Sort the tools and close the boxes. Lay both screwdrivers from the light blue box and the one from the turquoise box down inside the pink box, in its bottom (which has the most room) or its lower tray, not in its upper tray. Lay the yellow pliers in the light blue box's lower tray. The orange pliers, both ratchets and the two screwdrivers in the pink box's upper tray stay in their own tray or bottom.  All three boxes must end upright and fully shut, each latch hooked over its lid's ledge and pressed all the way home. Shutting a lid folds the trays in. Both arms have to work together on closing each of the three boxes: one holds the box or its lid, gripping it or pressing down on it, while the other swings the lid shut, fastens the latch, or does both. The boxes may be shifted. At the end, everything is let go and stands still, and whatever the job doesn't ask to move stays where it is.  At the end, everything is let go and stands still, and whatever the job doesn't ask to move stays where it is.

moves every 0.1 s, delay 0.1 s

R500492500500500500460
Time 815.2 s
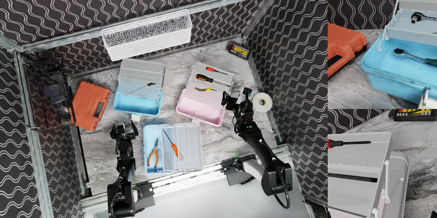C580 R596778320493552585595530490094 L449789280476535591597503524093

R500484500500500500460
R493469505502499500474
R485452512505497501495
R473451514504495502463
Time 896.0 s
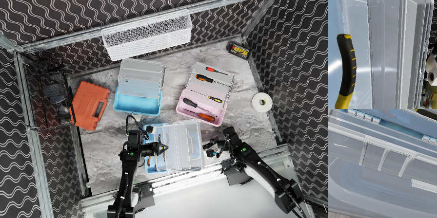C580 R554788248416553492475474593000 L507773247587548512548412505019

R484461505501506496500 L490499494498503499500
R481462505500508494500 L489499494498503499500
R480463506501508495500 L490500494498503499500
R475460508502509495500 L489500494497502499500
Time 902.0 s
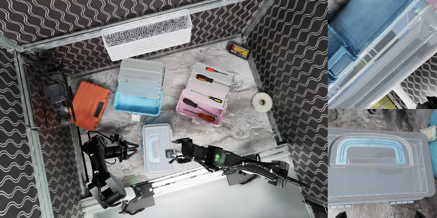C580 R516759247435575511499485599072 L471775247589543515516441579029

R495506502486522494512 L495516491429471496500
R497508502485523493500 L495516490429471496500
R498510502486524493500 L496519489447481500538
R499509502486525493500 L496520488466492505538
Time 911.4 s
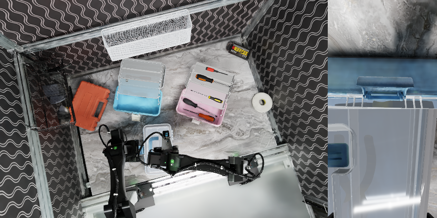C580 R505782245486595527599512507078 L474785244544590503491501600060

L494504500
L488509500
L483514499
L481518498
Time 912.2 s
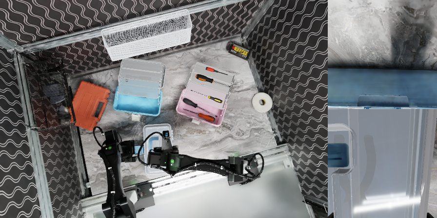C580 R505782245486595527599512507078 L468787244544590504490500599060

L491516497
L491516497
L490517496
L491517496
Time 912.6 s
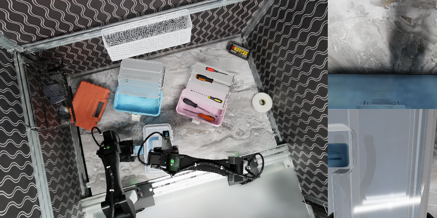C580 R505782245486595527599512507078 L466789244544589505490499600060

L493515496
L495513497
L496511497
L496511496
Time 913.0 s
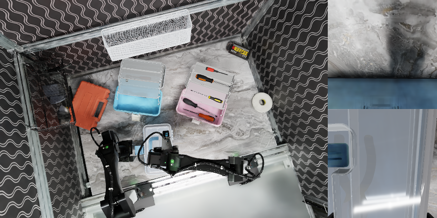C580 R505782245486595527599512507078 L465790244544589505491499600060

L496511496
L496511496
L497510497
L497506498
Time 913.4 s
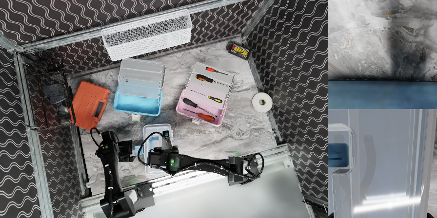C580 R505782245486595527599512507078 L465791243545589504491500600060

L498503499
hold
hold
hold
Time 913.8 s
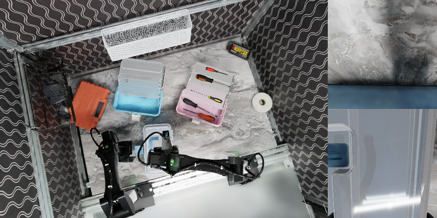C580 R505782245486595527599512507078 L464793243544590503492500600060

hold
L505499501
L510499501500500498500
L513499502
L514499502501500496500
L511498503501499496500
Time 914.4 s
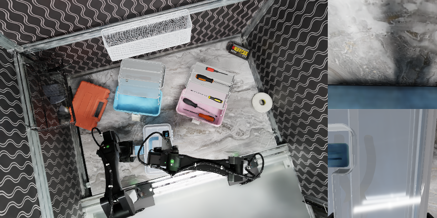C580 R505782245486595527599512507078 L466793243544590502493501600060

L508497503501499497500
L507496503501499498495
L506496502501499498495
L506496502501499498495
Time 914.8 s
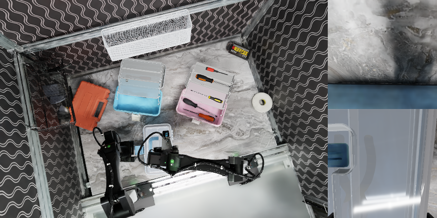C580 R505782245486595527599512507078 L467794243545589502493501600057

L505496502501499498495
L505497502501499498495
L503497502501500499495
L502497501501500499495
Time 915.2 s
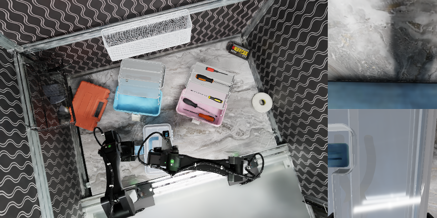C580 R505782245486595527599512507078 L468793243546589503492501600051

L501498501501500500495
L500498501501500500495
L500499500500500500495
L500499500500500500495
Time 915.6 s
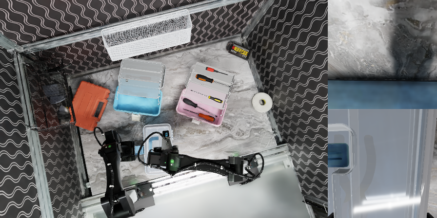C580 R505782245486595527599512507078 L468793244546588503492501600047

L500499500500500500509
L501495500
L502490500
L504486500
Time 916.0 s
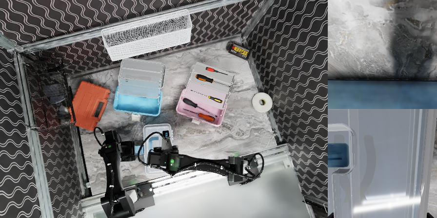C580 R505782245486595527599512507078 L468793244546589503492500600047

L506482500
L508481501
L509482501
L511483501
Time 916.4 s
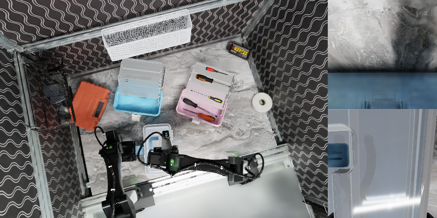C580 R505782245486595528599512508078 L470789244546589504492500600047

L512484501
L512485501
L512487501
L508490501
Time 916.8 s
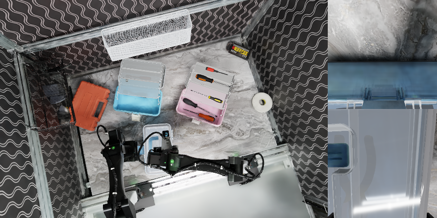C580 R505782245486595528599512508078 L472786244545589504493499600047

L507491501499499497500
L506492501500499497514
L505493501500499497513
L503494501500499498508
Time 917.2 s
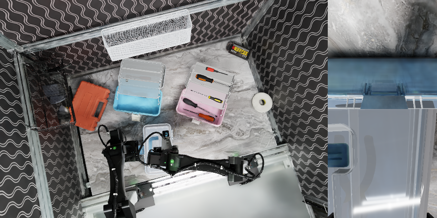C580 R505782245486595528599512508078 L474785244545589504492500600056

L501496501
L500498501
hold
L495503499
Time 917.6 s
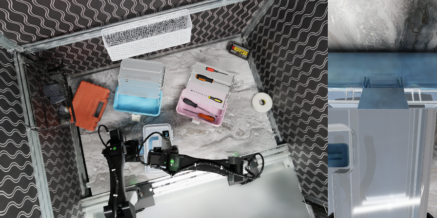C580 R505782245486595528599512508078 L475783244547588504491500600060

L491505499499501501500
L488507499499501502500
L487508499
L487509498499501503500
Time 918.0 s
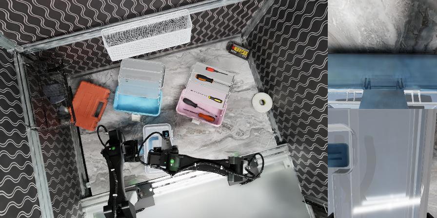C580 R505782245486595528599512508078 L473783244547588504491500600060

L487509498499501503500
L489509498499502503500
L489510497499502504500
L489511497499502504500
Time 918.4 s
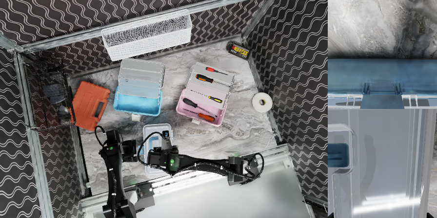C580 R505782245486595528599512508078 L471784244546589505491499600060

L490510497498501503500
L491509497498501503500
L493509497498501503500
L494508497499501502500
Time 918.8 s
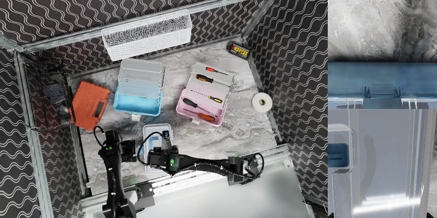C580 R505782245486595528599512508078 L470785244545589505491499600060

L495508497
L495508498
L496508497
L497507498
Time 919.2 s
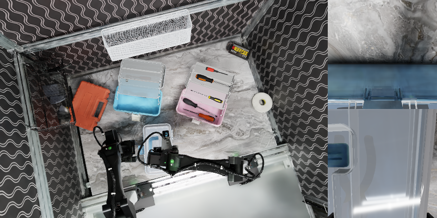C580 R505782245486595528599512508078 L469785244545589504491499600060

L498504499
L499502501
hold
hold
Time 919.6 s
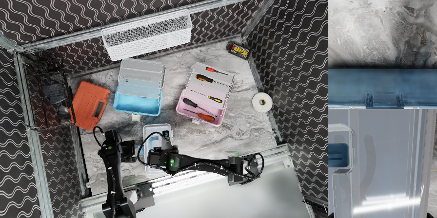C580 R505782245486595528599512508078 L468786244544590504492500600060

hold
hold
R500501500500500500505 L500500499499500500495
L500500499499500500495
L500500499499500500490
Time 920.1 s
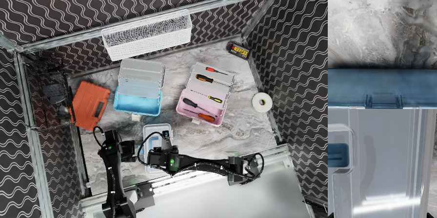C580 R505782245486595528599512508078 L468787244544590504492500600057

L500499500500500500490
L500499500500500500490
L500499500500500500490
L500499500500500500490
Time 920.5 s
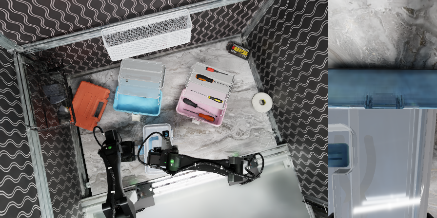C580 R505782245486595528599512508078 L468787244544590503492500600043

L500499500500500500490
L500499500500500500490
L500499500500500500490
L500499500500500500490
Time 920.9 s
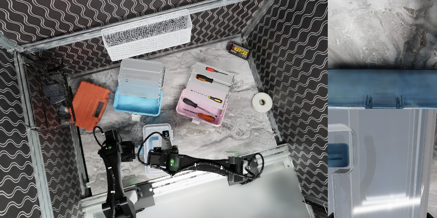C580 R505782245486595528599512508078 L468787244544590503492500600029

L500499500500500500491
L500499500500500500495
hold
hold
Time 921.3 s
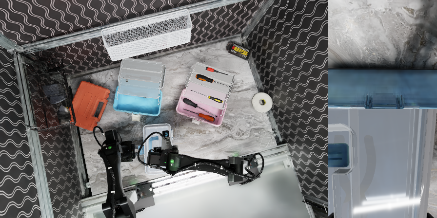C580 R505782245486595528599512508077 L468787244544590503492500600019

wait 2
L502497501
L505495501
L508492502
L511489502
L515488503
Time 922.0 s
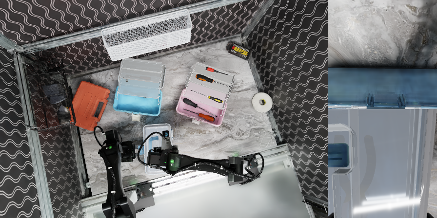C580 R505782245486595528599512508077 L470786243544590502492501600019

L517488503
L514489503
L510491503
L505486502
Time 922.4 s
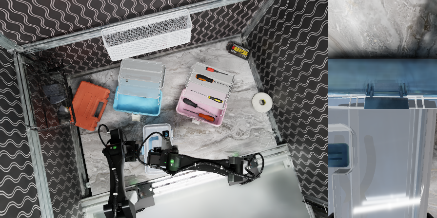C580 R505782245486595528599512508077 L473784244543590502493501600019

L503481502
L506479502
L510481501
L513489499
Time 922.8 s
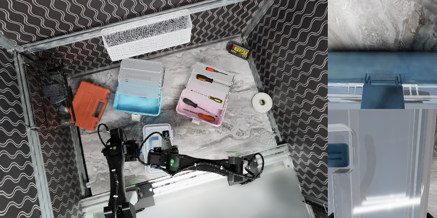C580 R505782245486595528599512508077 L474780245543590503492501600019

L513494500
L509499501
L505503502
L503509502
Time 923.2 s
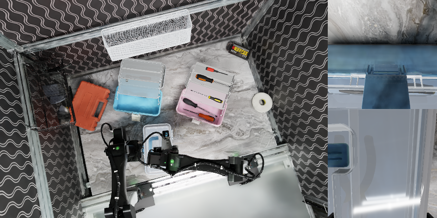C580 R505782245486595528599512508077 L477779244543590501493502600019

L502515502
L501520502
L501522503
L501523503
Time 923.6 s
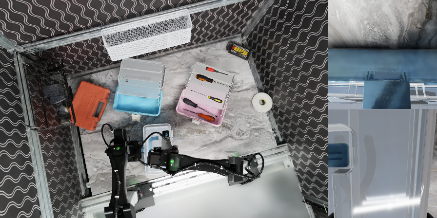C580 R505782245486595528599512508077 L477784244543590502492502600019

L501522504
L501516505
L501511504
L497502503
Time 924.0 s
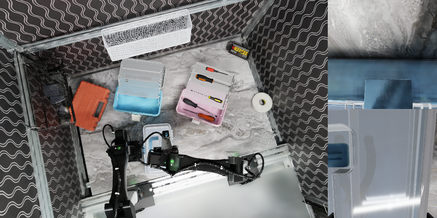C580 R505782245486595528599512508077 L477788244543590502492502600019

L493497502
L486496501
L483497500
L486503501
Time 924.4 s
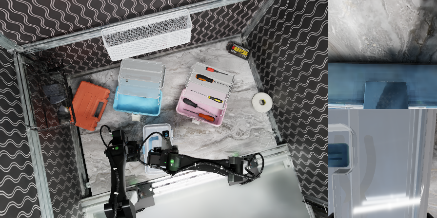C580 R505782245486595528599512508077 L473788244543590503490501600019

L492510500
R498500500 L500517500
R496500500 L505522501
R496500500 L506520501
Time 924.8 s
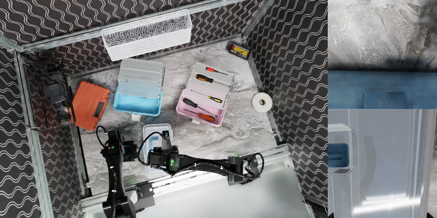C580 R505782245486595528599512508077 L470790243543590503491501600019

R495500500 L509516504
R493500500 L511511505
R492500500 L513510504
R492500500 L510509503
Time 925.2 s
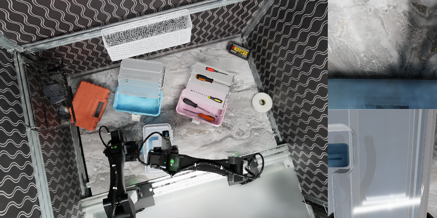C580 R505782245486595528599512508077 L472794243543590502493501600019

R494500499 L510506503
R494500499 L512504503
R495500499 L514503503
R495500499 L512503502
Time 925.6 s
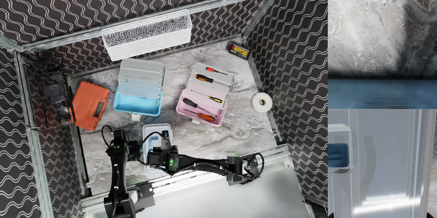C580 R504782246487595528599512507077 L474795244542591502492501600019

R495500500 L513502502501499497500
R495500500 L514501501501499496500
R496501500 L515500501501500495500
R496501500 L515500501502500494500
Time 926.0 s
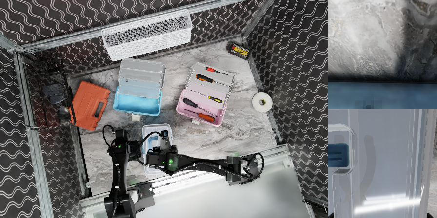C580 R504782246488595528599511507077 L474796244538592502491501600019

R496501500 L515499501502500494500
R496501500 L515499501502500494500
R496501500 L515499501502500494500
R496501500 L515498501502500493500
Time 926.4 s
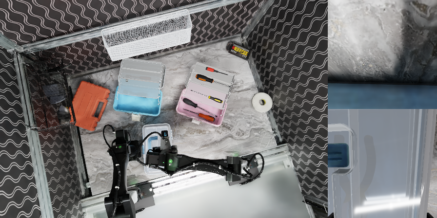C580 R504782246488595528599511507077 L474796244538593503491501600019

R496501500 L515497501501501493500
R496501500 L515497500501501492500
R496501500 L515497500501501492500
R496501500 L515497500501501492500
R496501500 L515497500501501492500
R496501500 L515497500501501492500
R496501500 L515496500501501492500
R498500500500500501490 L504498500501501492500
R500500500 L494499499500501492500
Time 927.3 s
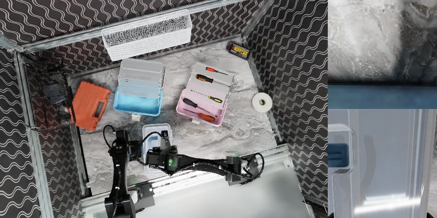C580 R504782246488595528599511507077 L474797244537593503491500600019

R500500500500500501516 L494499499500501492500
R500500500500500501516 L496499499500501495500
R502499500500500500512 L498499499
R507498499 L498499499
